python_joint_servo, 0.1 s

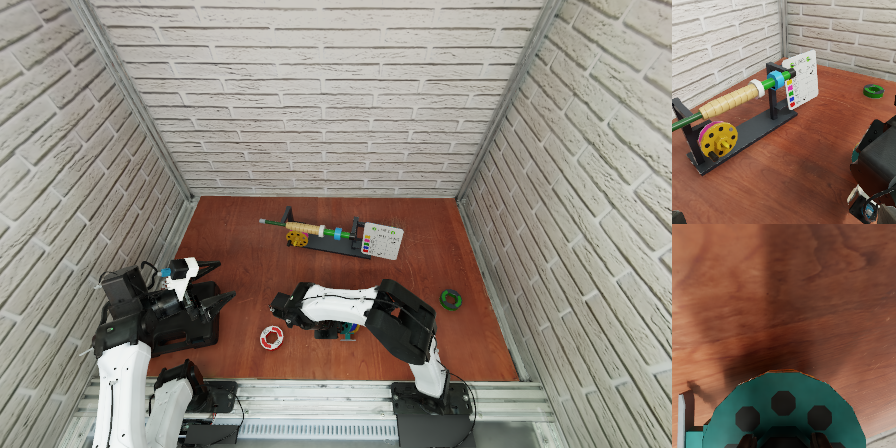R joints 66 113 77 -69 26 -18, 191 -63 60, 29 -39 -87, 95 1 31, 28. L joints 23 39 37 -38 74 39, 204 213 277, 57 -81 -17, -82 -57 -2, 92. Camera -112 -58 881, 63 0 -78, 1 -100 0
right.servo_j([1.145, 1.965, 1.337, -1.200, 0.454, -0.317])
right.gripper.move(0.028)
left.servo_j([0.408, 0.675, 0.653, -0.658, 1.297, 0.685])
left.gripper.move(0.092)

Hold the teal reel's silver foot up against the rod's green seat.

right.gripper.move(0.018)
left.gripper.move(0.093)
